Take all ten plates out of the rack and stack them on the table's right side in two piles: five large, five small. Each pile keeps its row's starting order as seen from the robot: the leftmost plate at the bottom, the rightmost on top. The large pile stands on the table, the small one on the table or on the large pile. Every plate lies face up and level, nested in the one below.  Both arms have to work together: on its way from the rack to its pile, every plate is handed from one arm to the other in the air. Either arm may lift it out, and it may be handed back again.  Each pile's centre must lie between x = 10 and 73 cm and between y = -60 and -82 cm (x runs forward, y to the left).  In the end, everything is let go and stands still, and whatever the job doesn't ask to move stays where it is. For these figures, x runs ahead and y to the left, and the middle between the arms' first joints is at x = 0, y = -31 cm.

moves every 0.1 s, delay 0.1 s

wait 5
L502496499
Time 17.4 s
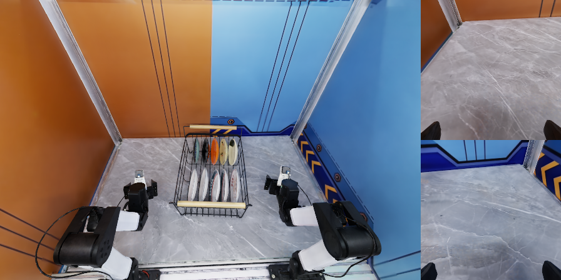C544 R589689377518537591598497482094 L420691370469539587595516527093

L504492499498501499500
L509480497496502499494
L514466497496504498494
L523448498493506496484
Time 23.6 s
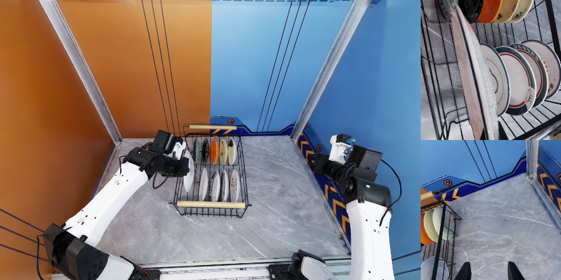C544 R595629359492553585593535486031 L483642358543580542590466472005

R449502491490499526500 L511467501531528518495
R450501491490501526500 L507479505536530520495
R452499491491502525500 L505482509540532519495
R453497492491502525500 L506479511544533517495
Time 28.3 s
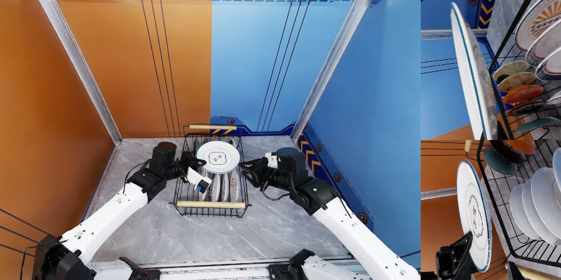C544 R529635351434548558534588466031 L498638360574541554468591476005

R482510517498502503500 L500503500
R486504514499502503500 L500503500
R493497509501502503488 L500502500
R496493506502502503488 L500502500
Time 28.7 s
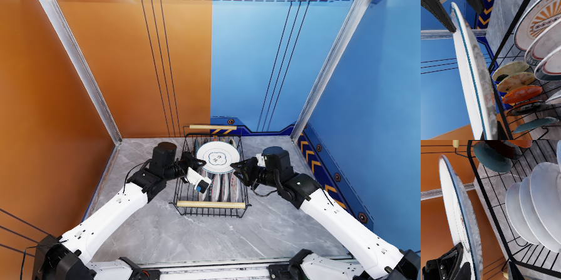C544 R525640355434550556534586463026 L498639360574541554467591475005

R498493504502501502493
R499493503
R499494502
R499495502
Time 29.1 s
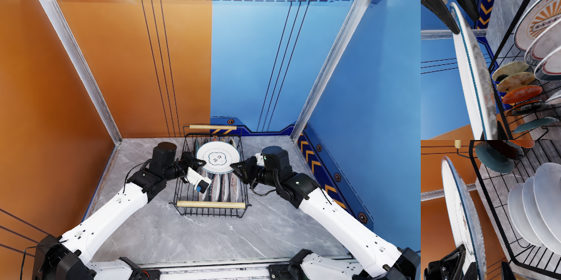C544 R524640356434549557533587463019 L498639360574541554467591475005

R499495502501501501490
R499495502501501501490
R499496501501501501495
R500497501
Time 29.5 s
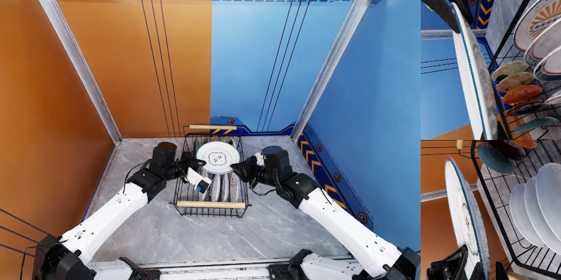C544 R524639356434548558532587463009 L498639360573541554467591475005

R500497500
R500497500
R500498500500500500491
R500498500500500500491
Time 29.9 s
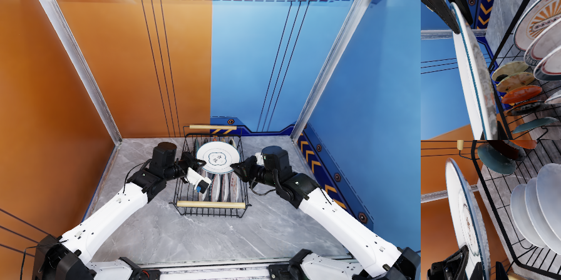C544 R524639356434548558532588463005 L498639360573541554467591475005

hold
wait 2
L500501500500499500526
L499501500500499500526
L494499497500499501519
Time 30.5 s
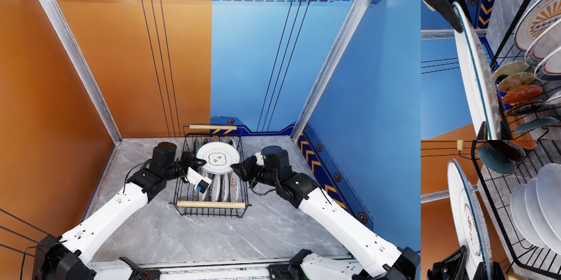C544 R524640356435550557532586461005 L498638360574540555468592476030

R499493500 L487499492
R507495505502504501496 L479494484497499501500
R516498510502508500496 L470490477496498500500
R539503523501520499496 L473494477490492497500
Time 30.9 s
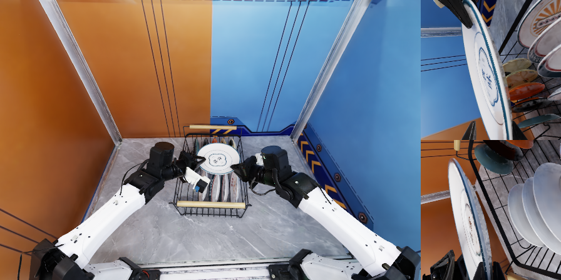C544 R525640356436550558532586461005 L494635358572539557469592476030

R559508533500530498496 L482502478483487494500
R576512542500539498496 L493518484473480490500
R583515544500543498496 L497532491465473489500
R583517545500543498496 L499537494461469487500
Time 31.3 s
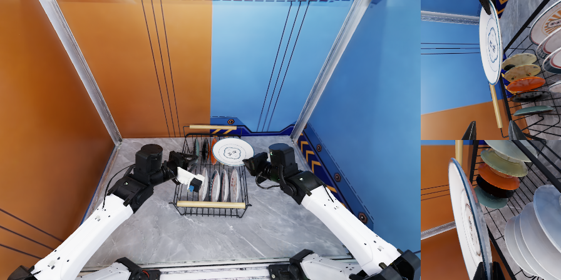C544 R544643368460554574521584450005 L491629354569536563485592464030

R581518547501543498496 L496534497461465486500
R575522548502539498496 L494532499461463486500
R570522549504535498496 L494530500461462486500
R562523549507529498496 L494525500463461485500
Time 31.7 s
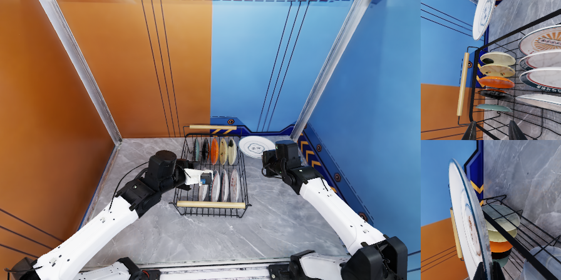C544 R567654382494561579503579439005 L494636353556547568516575435030

R557524549508524499496 L494522499464461485500
R547529549510517499496 L493522497464461486500
R541534549510512499496 L493523496464461486500
R535539549511508499496 L492525494464461487500
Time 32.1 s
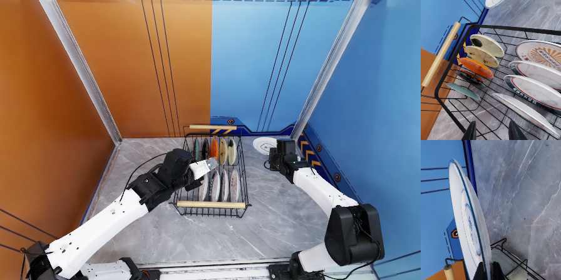C544 R582669396511563577493578438005 L496638354543558569552546428030

R531543548510504499496 L491526491463462487500
R527541544510502499496 L491531490463462488500
R523536542511500499496 L492535488463463488500
R518521539512499499496 L494552486464464489500
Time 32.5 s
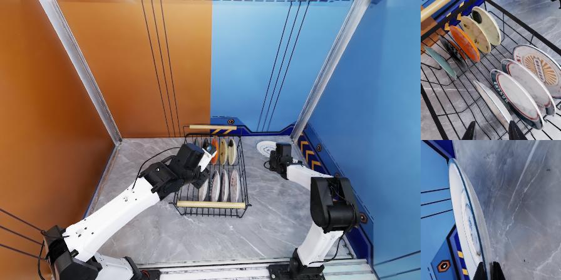C544 R591691407515565575489576436005 L497642354533571562581512442030

R515508539513498499496 L496566484464465489500
R511491534514498499496 L497564483469472492500
R509483529514498499496 L497560483474478495500
R506480520513498499496 L496540486482487498500
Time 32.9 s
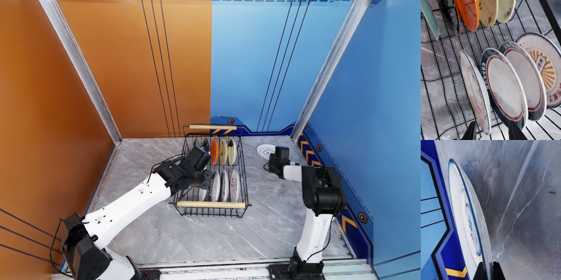C544 R594699414515563576489578438005 L498657353527582550594487469030

R504482515511499498496 L496524489488493500500
R504485511509499498496 L495516491492497502500
R504486510507499498496 L494515491493499504500
R503487509507499499496 L493516491494500506500
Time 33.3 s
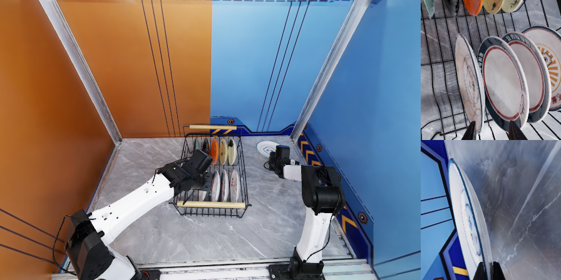C544 R594698415514560578490580441005 L498659352528583548595481476030

R503487509507499499496 L492516491494501506500
R503488508506500499496 L492516491494501506500
R503490506505500499496 L492514492495501506500
R502493505504500499496 L494510493496501505500
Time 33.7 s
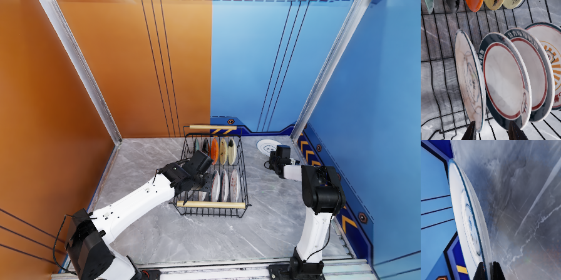C544 R595696417514557581490582444005 L498662351526585545596483477030

R501496503 L496505496498500503500
R500498501 L498502498
hold
hold
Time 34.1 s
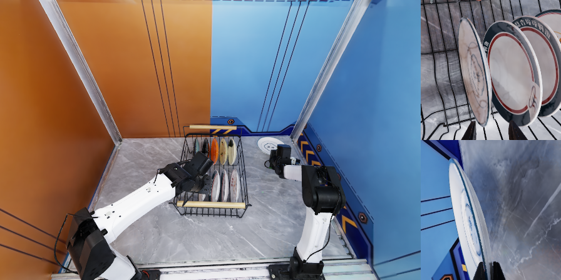C544 R595695418514555582491584446005 L496663350524587543596484477030

hold
hold
R500502499
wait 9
R501507500 L501504503
R502511501 L502508505
R503518502499499500496 L504516509
R504521503 L507521513
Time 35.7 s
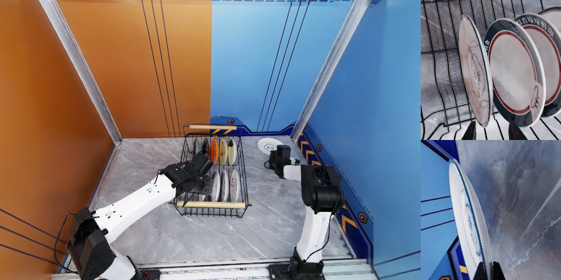C544 R595698418514556581491583444005 L497666350524587543596485478030

R504518503 L508523516
R502513503 L509522516
R500506503503499499496 L508514515
R499502503503499499496 L506509513
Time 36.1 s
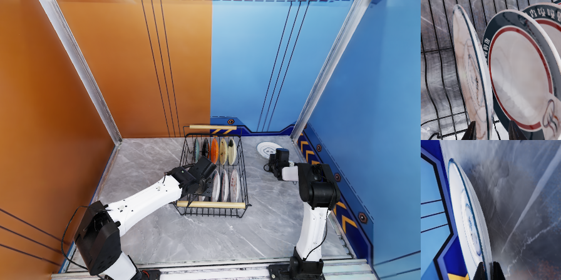C544 R596704418515557581491582444005 L499674352523588542596486477030

R499501501502499499507 L504503511
R499502500 L501501508
R499502499501499500516 L497499507500501497491
R499502499501499500515 L493498506500501495491
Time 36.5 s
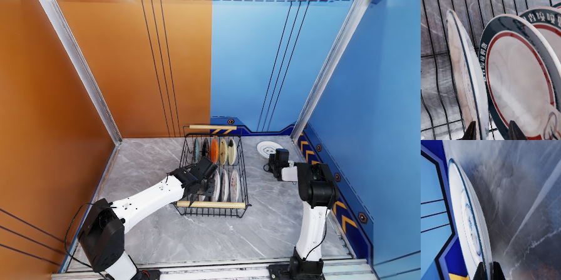C544 R596704419515555582492584446010 L500675354524587543596485477026

R499505497499499500510 L489495505499501490479
R498510494497499500500 L487491503499502485484
R498511490496499501500 L487483502501502481493
R497509487496499501500 L487483503501502480500
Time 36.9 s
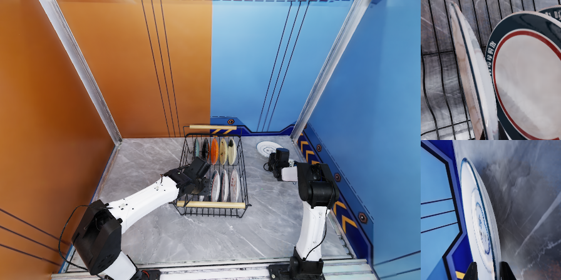C544 R596702420515552584492585448019 L495677354531586542595476479005

R496505480496500501500 L491484503501502482500
R495497477 L493485503501502484500
R493484474499499500500 L497480503502502489506
R492471475 L500475503503502492500
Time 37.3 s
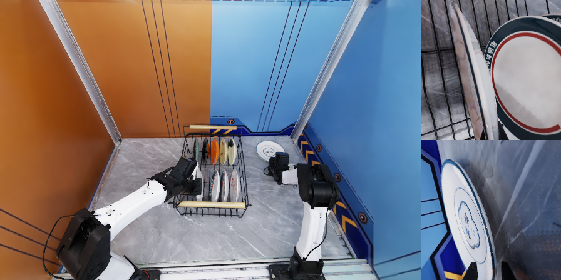C544 R596705414514556582492583445019 L491676354542581540591464480005

R488461472501495500500 L500460503503502494500
R482459468500492501500 L499445504504501495500
R476456463498488501500 L498428505505501495500
R472457460495486501500 L498417507507501494500
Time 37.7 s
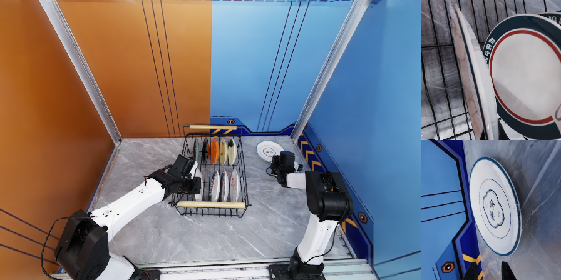C544 R593688407511548587494587452019 L491670354541583537591463480005

R469461457493484501500 L496411507514508498490
R468466455491484501500 L493411505520514503495
R468472453489484501505 L494427504527522509495
R468475452488483501505 L495443503532527513495
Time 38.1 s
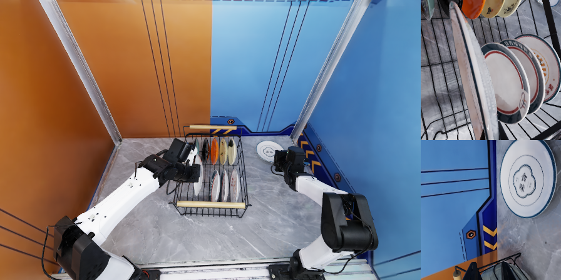C544 R587666398500543590501590457021 L491650356543580543590469468005

R469476452488483501505 L499461503536531515495
R469472454489483501500 L503467505539533516495
R469465456490483501500 L507468507542534515495
R468460457491483501500 L512467510544535514495
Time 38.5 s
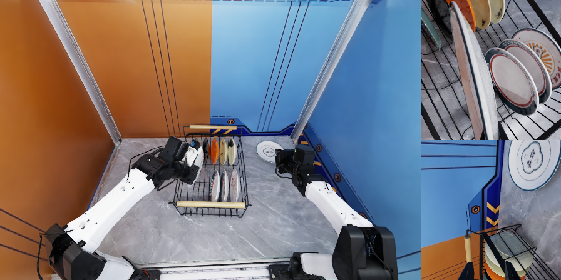C544 R579652387487544589508590456026 L488649355540578548579497438005

R468462456491483501500 L514462513546536512495
R467466454490483500500 L516458515547536511495
R464475454490482500500 L516455515548536510495
R460481454490481500500 L517453515549536509495
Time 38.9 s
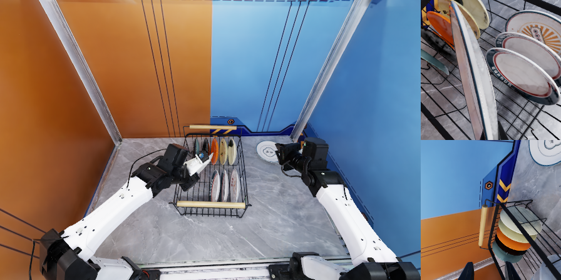C544 R571633377473542587515591460026 L490651355544572554550530419005

R455492454490480501500 L518453514549537509495
R451498455491479501500 L519452513548538509495
R446506456492478500500 L520450511548538508495
R443510458494478500500 L518449511549538508495
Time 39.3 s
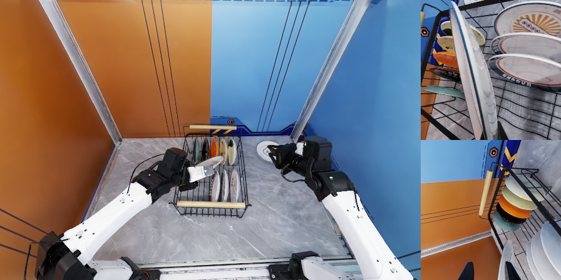C544 R556628365456543579522590463026 L492652357551565556512559420005

R445513461495480500500 L517449510548537507495
R451518465495482500500 L517448509547537506495
R462521473494486499500 L517448507543534504495
R470519480494489499500 L516450506540531502495
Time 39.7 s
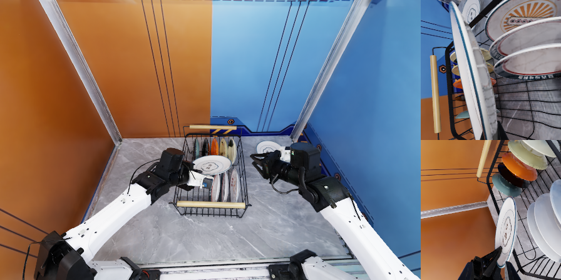C544 R539629354440543567530590469026 L494651358560558555477579442005

R480515486495493500500 L515454505533524499495
R486514489496495500500 L513457504527519497495
R493515493495498499500 L511460504520513494495
R497513494495499499500 L510462504516510492495
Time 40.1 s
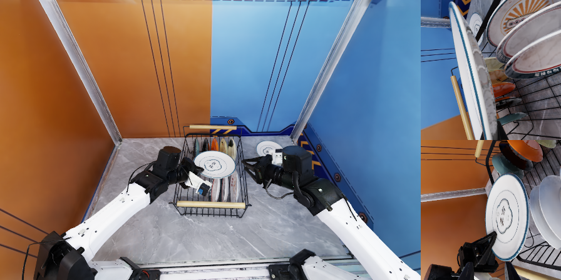C544 R533629351435543563532590472026 L496648358566553553462584462005

R499511496495500499500 L509463505514507491495
R500512496495500499500 L509463505512506491495
R500512496495500499500 L508463505512505490495
R500512496495500499500 L508465504511505491495
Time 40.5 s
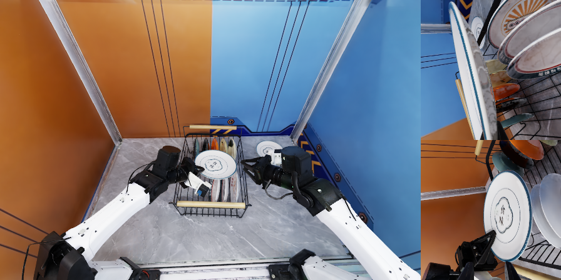C544 R533629351434542563532591472026 L496647358568551552461586466005

R500512496495501499500 L507468504510504492495
R500510496495501499500 L506472503508502493495
R501507497496501499500 L504477502506501495495
R502505498497501499500 L501481502505500496495
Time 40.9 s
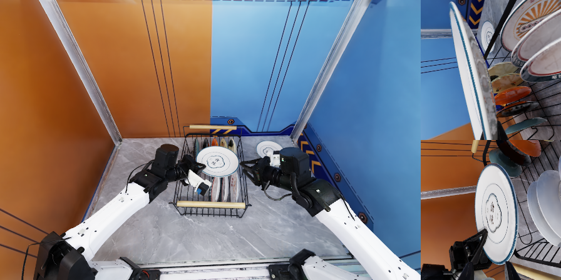C544 R532631350434544561532590470026 L498642359572545553465589472005

R502504499 L500487501503499498495
R502502499 L499494500
hold
L499503500
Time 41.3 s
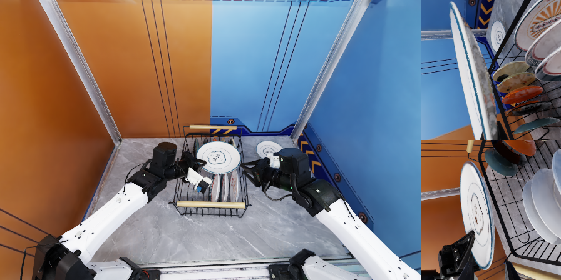C544 R533632350435546560533589468026 L498638359574541554467591476005

L499504500
L499504501
L499504500
L499504500
L499504500
L499504500
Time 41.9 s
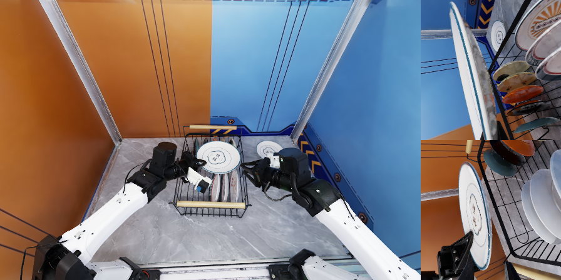C544 R533633350435546560533589468026 L498638360573541555467591476005

L499504500
L499504500
L499503499
L500503499
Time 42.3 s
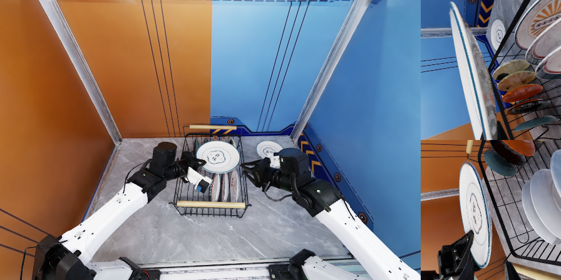C544 R533632350435546561533589468026 L498638360573541555467591475005

L500503499
L500502500
hold
hold
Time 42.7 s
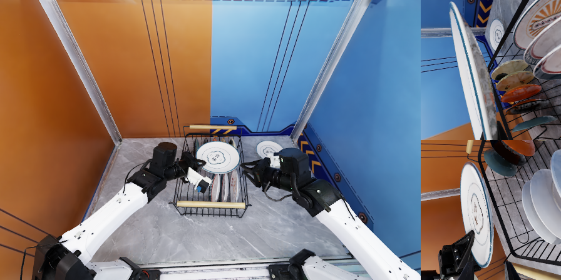C544 R533632350435546561533589468026 L498639360573542555467591475005

hold
R493504505499499501500
R486509510498499501500
R478514516496500502500
R472518521495500503500
R477514519497501503500
R483508517498501503500
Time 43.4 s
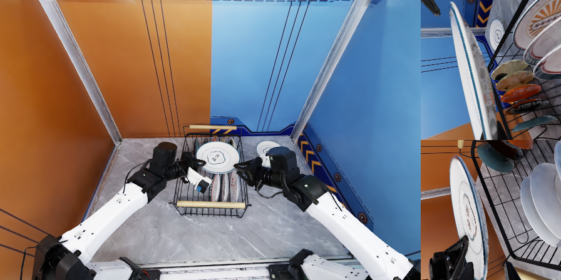C544 R526639354434550556534586463026 L498639360573542555467591475005

R490500511501501503493
R493497508501501503493
R495495505502501502495
R496496504
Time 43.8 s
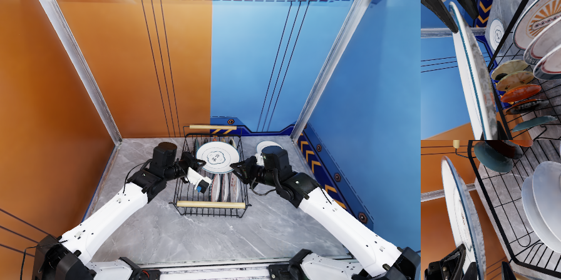C544 R524640356434550557532587462019 L498639360573542555467591475005

R496497504
R497497504
R497498503501500501490
R498498502501500501490
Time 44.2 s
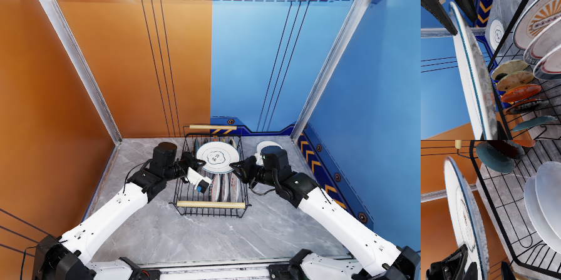C544 R524639356434549557532587462015 L498639360573542555467591475005

R499498501501500501495
hold
hold
hold
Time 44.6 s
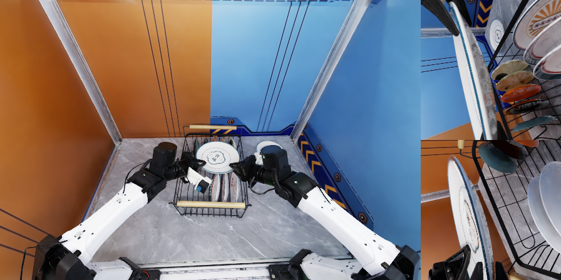C544 R523639357434548558531588463009 L498639360573542555467591475005

R500501499499500500491
R500501499499500500491
hold
hold
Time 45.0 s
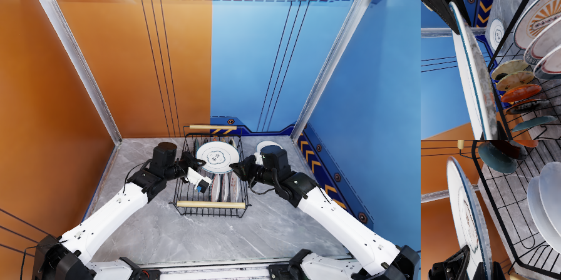C544 R523639357434548558531587463005 L498639360573542555467591475005

hold
L500501499500501500526
L500501499500501500526
L494498495500501500519
R499495501 L488498490
